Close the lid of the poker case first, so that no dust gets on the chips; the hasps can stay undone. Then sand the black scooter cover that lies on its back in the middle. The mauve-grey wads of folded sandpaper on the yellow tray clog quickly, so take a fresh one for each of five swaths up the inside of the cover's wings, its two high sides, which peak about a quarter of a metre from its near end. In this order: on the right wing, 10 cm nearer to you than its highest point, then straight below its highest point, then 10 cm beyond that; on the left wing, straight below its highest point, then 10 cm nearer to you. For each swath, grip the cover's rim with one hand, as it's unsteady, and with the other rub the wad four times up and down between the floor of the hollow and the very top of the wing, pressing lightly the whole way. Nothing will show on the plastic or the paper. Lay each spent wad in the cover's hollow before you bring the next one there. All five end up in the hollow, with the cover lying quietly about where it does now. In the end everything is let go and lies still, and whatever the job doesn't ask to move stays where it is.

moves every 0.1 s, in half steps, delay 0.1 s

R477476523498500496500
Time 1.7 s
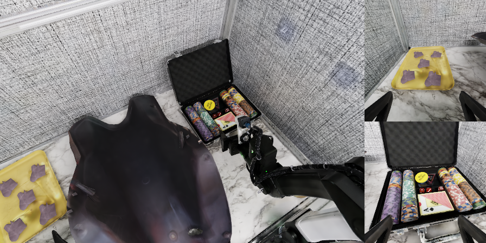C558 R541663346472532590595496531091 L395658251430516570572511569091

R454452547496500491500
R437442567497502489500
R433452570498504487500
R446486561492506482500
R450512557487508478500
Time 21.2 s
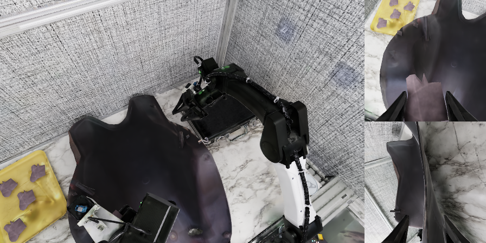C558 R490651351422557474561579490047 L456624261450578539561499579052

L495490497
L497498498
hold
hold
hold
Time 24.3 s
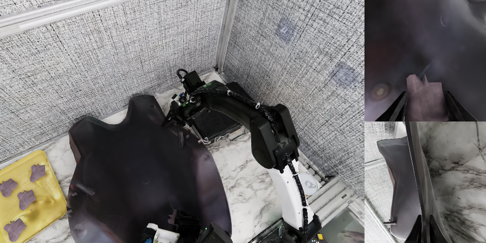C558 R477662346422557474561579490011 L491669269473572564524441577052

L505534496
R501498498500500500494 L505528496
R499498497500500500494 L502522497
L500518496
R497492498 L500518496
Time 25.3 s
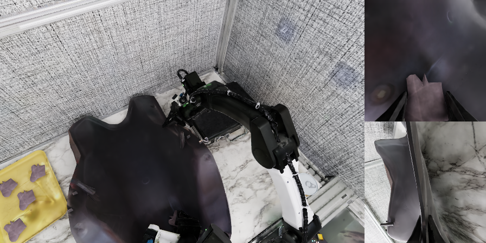C558 R477662346423558474561578491007 L491674268474572564524441577052

R497492498
R497492498
R497492498
R497492498
R497492498
R497492498
R499492497
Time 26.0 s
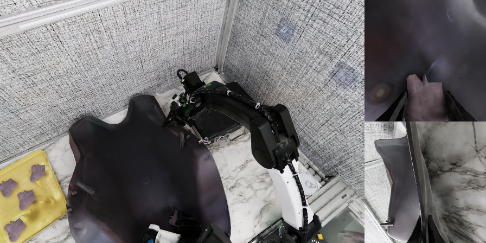C558 R477662346422558474561578491007 L492674268474572564524440577052

R499494497
R499494497
R501494498
R499494497 L502516497497500494490
R501494498 L504530493495500488490
R501494498 L527514509502502478490
R501494498 L553490529512504468490
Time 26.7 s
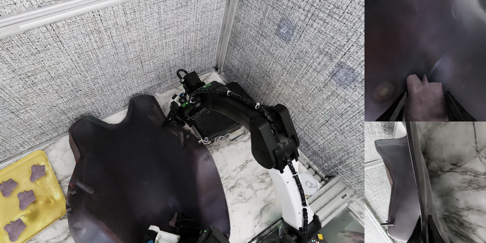C558 R477662346422558475561578491007 L492676267475573564524441577052

R501494498 L558482532513506466490
R499494497 L566454541521506461490
R501494498 L576426552529508455490
R501494498 L586404560535508453490
R499494497 L588382563538508455490
R499494497 L571378556536506470490
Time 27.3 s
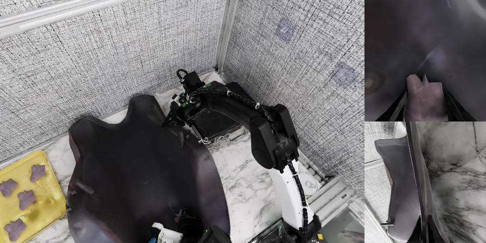C558 R477662346422558475561578491007 L497673270483572568520435574051

R499494497 L566372553537506477490
R499496497 L566376550537506477490
R499496497 L572370552538506478490
R497496498 L577364550540508479490
R497496498 L572374547538506478490
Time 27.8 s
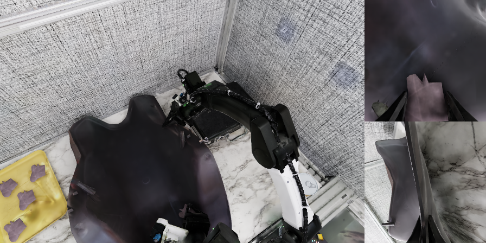C558 R477662346422557474561578490008 L500667272482569571523433571051

R496498500 L569382548536506475490
R493498500 L582376553539506474490
R493498500 L582380553540506472490
R495498501 L582382553539506470490
R494500503 L581386555540506463490
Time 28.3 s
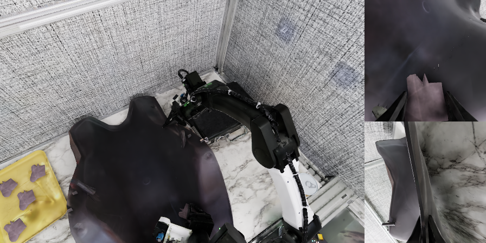C558 R478662345422557473561578488008 L500665272478568570530436571051

R494500503 L581388555539506461490
R492500505506500501500 L581390555541506459490
R492500505506500501500 L581390555541506459490
R492500505506500501500 L580392554541504459490
R492500505506500501500 L579392556541504459490
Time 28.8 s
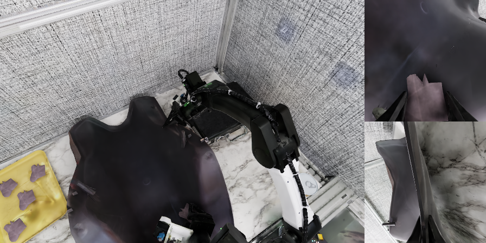C558 R478662345422557472561578488008 L500664272478567570531436571051

R492500505506500501500 L579392556541504459490
R491500507508500502500 L593380559543506463490
R495498501 L587388554538506478490
L552430533525502505490
L530470524515496530490
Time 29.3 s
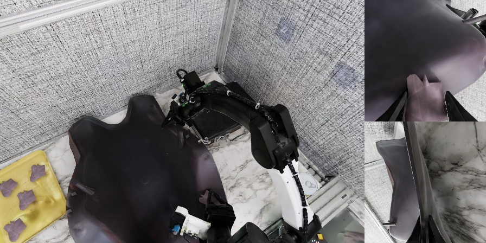C558 R476662346422558475561578490008 L516646279493554584521419554051

R505500499 L519504516508492546490
R505498499 L514526515503490558490
R505498499 L508530514502488564490
R505498499 L508536521501488566490
R504498498 L510542527499490564490
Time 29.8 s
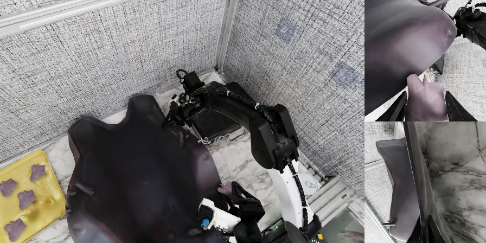C558 R476662346422557475561579489008 L529640284485543589535418545051

R504498498 L476520502499484553490
R502496497 L441496474499478541490
R502496497 L405506465494470534490
R502496497 L390518470491466527490
R501496498 L381526477491466523490
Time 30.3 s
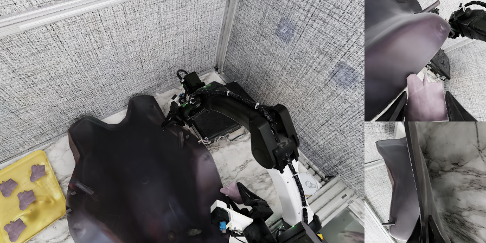C558 R477662346422557474561579490008 L529642283471537588549427548051

R501496498 L396542487488472521490
R501496498 L403558499483476520490
L403568491482486510490
L403580480481496500490
R500496500 L404584469480502491490
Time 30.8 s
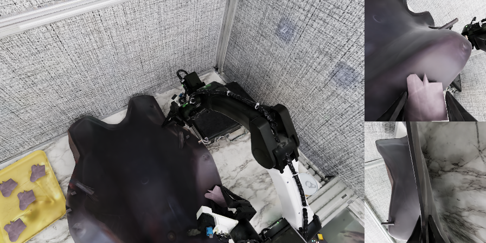C558 R477662346422557474560579491008 L518648280461540583545430555051

R500496500 L413572479481504484490
R500494500 L437560488485506475490
R499494502 L453562489484508472490
R499494502 L438574482480506483490
R499494502 L424584476476502493490
